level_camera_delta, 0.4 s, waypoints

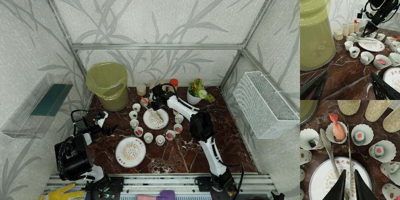R 39 804 598, -23 88 41, 88 0 48, 20. L -250 767 453, 65 31 69, 73 0 -68, 94. Camera 875, 0 77 63, 100 0 0

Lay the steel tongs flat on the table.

R499538498499500499499 L500500500500500500500
